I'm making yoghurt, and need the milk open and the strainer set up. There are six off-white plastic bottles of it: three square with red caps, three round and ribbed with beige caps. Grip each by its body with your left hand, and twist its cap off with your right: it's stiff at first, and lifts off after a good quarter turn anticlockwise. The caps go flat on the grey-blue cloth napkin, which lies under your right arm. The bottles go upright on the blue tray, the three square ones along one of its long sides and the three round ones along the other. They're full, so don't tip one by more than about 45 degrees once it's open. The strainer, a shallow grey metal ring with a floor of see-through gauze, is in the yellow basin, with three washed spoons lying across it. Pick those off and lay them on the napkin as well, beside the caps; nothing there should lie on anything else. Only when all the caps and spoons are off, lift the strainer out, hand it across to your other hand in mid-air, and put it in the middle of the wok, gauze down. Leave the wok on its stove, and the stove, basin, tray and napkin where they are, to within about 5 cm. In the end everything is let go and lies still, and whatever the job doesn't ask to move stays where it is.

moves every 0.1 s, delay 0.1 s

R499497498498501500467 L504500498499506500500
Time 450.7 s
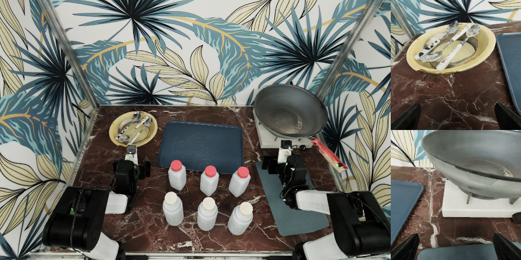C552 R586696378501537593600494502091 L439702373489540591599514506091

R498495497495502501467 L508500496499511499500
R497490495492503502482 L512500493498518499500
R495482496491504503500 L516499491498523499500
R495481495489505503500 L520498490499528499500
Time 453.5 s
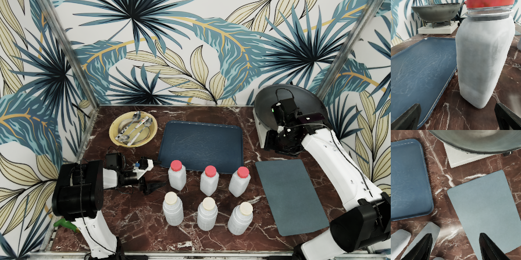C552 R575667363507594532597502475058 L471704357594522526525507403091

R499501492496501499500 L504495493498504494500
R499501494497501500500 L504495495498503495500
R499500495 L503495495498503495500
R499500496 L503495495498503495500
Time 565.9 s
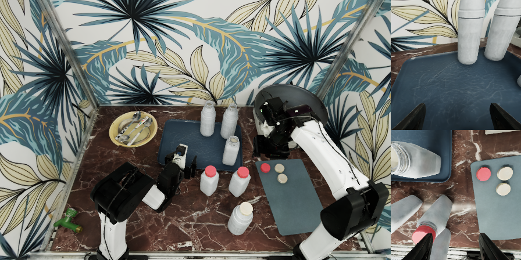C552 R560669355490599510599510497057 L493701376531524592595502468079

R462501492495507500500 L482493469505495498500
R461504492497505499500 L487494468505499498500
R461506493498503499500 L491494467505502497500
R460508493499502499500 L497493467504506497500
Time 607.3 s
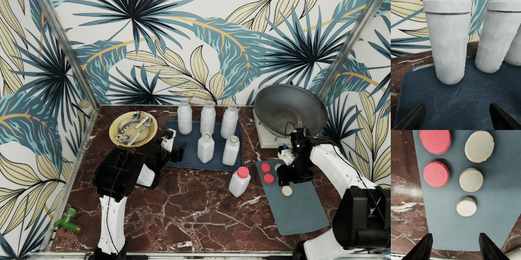C552 R589696344499600497598502518058 L483705395547524585588497453079

R472464500504514502500 L523461456513517495500
R472464501504514502500 L527463457512517496500
R471464501504514503500 L531464458512516496500
R471465501504515503500 L533464460513515496500
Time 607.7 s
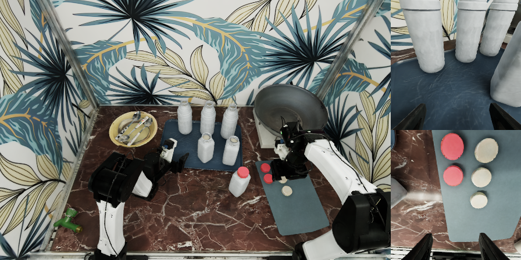C552 R582689345498600499600502509058 L487705384555523580583496444079

R471466500504515503500 L534466461513514496500
R471467500504515503500 L534468463512513496500
R471468500503515503500 L534468464512512496500
R471469500502515503500 L533468466512510496500
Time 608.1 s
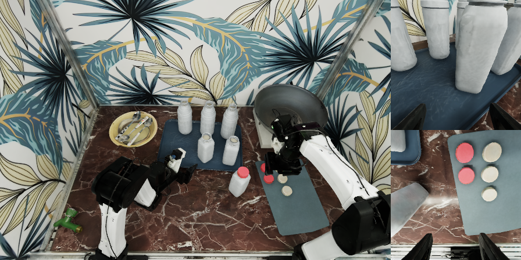C552 R573679345497600502600503498058 L498706372565523572575495434079

R470471500502515503500 L532469468512509496500
R469475500501514502500 L532471470511508495500
R468477499501514502500 L531472471511507495500
R466482500500513502500 L531474471510506495500
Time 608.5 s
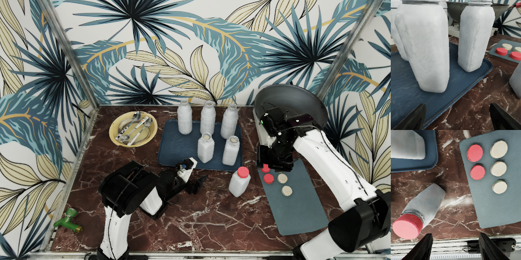C552 R563672345495600504599505486058 L509705361573521565567496426079

R465486500500513501500 L531478471508506495500
R467492501500511500500 L529482474507505496500
R471495501500510500500 L524485479506504496500
R476496502501509500500 L520486484506503496500
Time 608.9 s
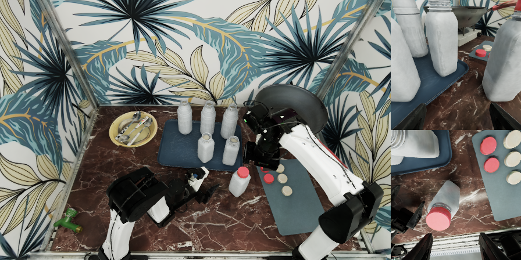C552 R552669345495600503597506478058 L520705351578520560561498421079

R485495502502507500500 L513482492506502495500
R490498503501505499500 L513479495506502494500
R493501503501503499500 L513478496507502493500
R493502503501502498500 L514479495506502493500
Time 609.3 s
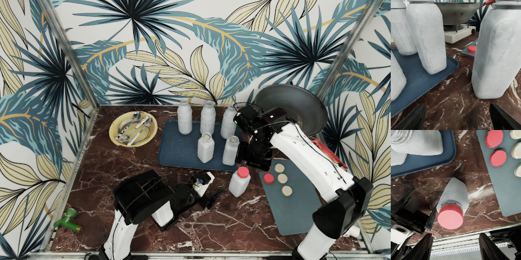C552 R548670344495600501596505472058 L524706348578521559560499420079

R493502503501501498500 L514481493506502494500
R493502503 L512479495505502494500
R494501504501501499500 L511478496505502493500
R494501504 L511480496505502493500
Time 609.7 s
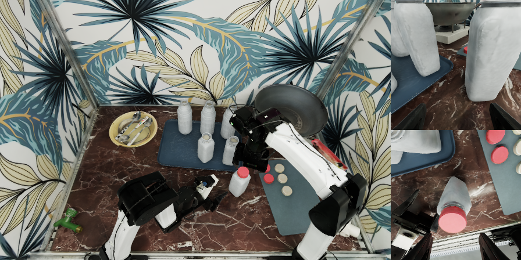C552 R546672344497600498596502470058 L527706346579520558559500419079

R494501504501501499500 L510482495505502494500
R494499503 L509481496505502494500
R495498503 L506478498505502493500
R496496503503500500500 L505477500505501493500
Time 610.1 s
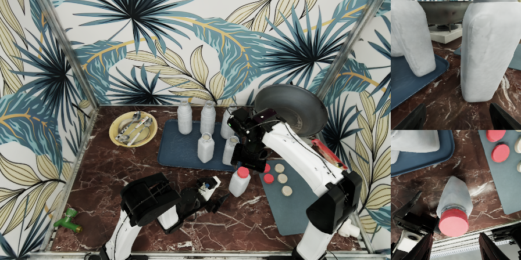C552 R546674344499600497595500470058 L529708345579521557558500419079

R496495503503500500500 L504477500505501493500
R496495503503500500500 L504478500505502493500
R496495503503500500500 L504478499505502493500
R498496503 L504479499504502494500
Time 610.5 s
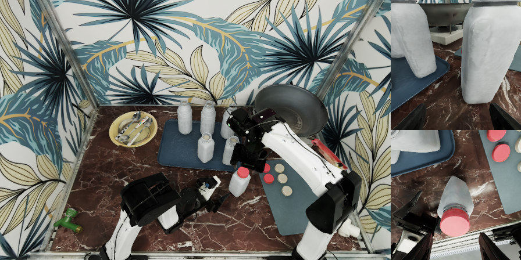C552 R545673344498600497595501469058 L529707345579519558559500419079

R499498503 L503484499503501496500
R500499502 L503487499502501497500
L502489499502501497500
L502491499
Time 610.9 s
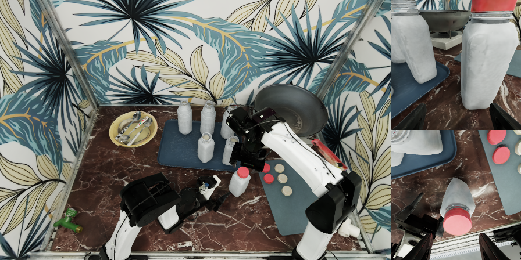C552 R545672345499600499595501469058 L530704345580515558559500419079

L501496499
hold
hold
hold
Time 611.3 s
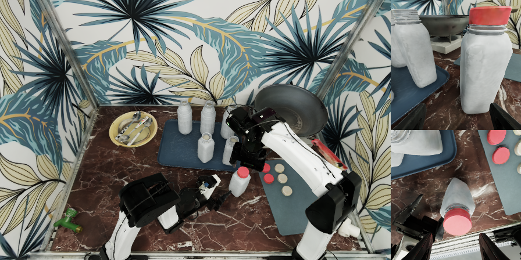C552 R545672345499600499595501469058 L530702345581513558558500419079

hold
R500500500500500500508 L505502498499502501500
R500500500500500500508 L510503496499503501500
R500500500500500500505 L517505495499504501500
L520509495499504502500
L521515497498503503500
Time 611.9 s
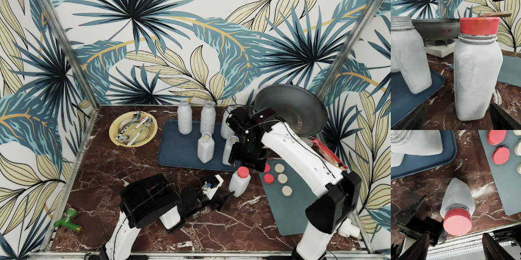C552 R545672345499600499595501469065 L534699344583510555556500417079

L520523499497501505500
L518530503496498506500
L514531506496495507500
L509529509496494507500
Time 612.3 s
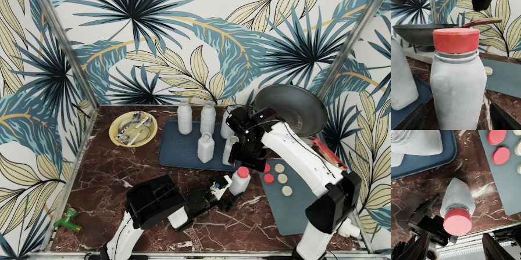C552 R545672345499600499595501469066 L542698343585507552552500415079

L503526508496494506500
L501526509496494506500
L501527508496494506500
L502527509496493506500
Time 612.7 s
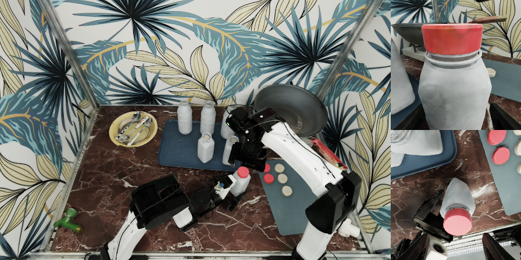C552 R545672345499600499595501469066 L545699345583507555555500416079

L503526508496493506500
L502526509496493507500
L500526508496494507500
L498526506496495507500
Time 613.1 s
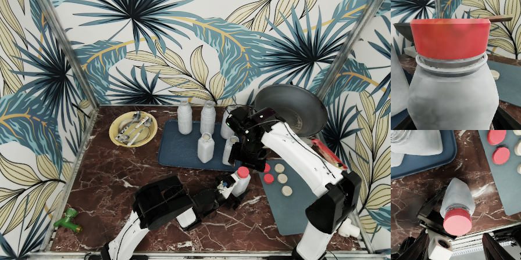C552 R545672345499600499595501469066 L547700346582507558558499418079

L496527504496496507500
L496526503497497507500
L496525503497497506500
L496525503497497506500
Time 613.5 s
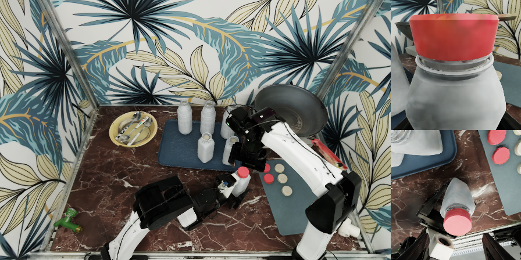C552 R545672345499600499595501469066 L547701347580508559559499419079

L496521502497498505500
L498512502498499504500
L499503501
hold
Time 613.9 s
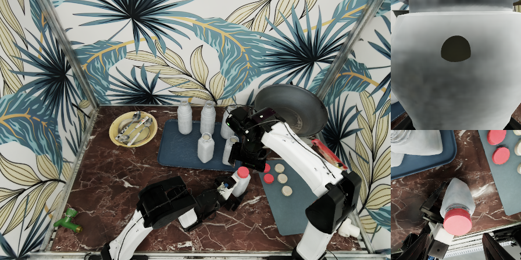C552 R545672345499600499595501469066 L547707347579514560560500420079

L500498501
L500497501
L500497501
L500497501
L500497500
L501497500
L501498499
L501498500
L500498500
R501502499 L500498500501500499460
R502505499499500499500 L500498500501500499460
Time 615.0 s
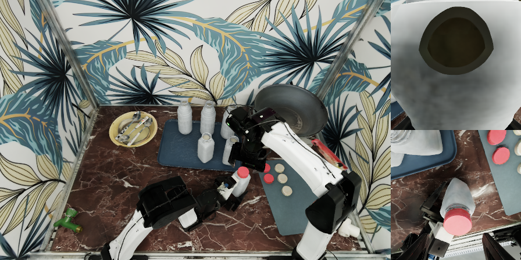C552 R545672345499600499595501469066 L546707347579514560561500420070

R502509499 L500498500501500499460
R502513499 L500498500501500499460
R502513499 L500498500501500499460
R501511501 L500498500501500499460
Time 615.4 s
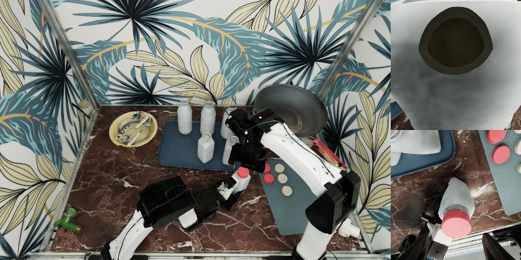C552 R545674345500600498595500469066 L547707347579514560560500420048

R501509502 L500498500
R501511501 L500498500
R501511500 L500498500
R501511501 L500498500
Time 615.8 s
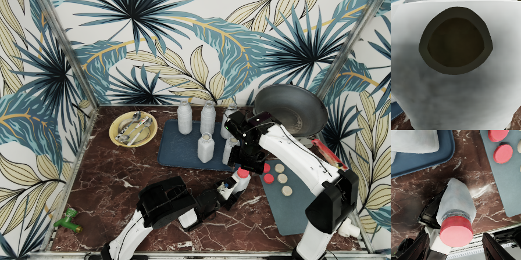C552 R545678345501600497595498469066 L547707347579514560560500420048

R501506501 L500498500
R501503501 L500498500
L500498500
L500498500
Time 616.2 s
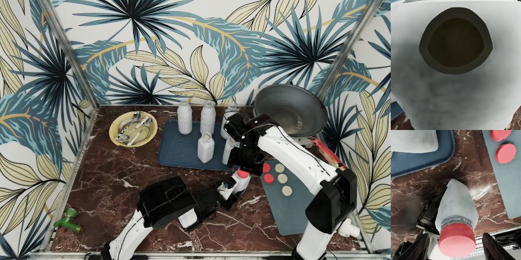C552 R545680345500600497595499469066 L547707347579514560560500420048

R502499500
R502499499
R502499499
R502498500
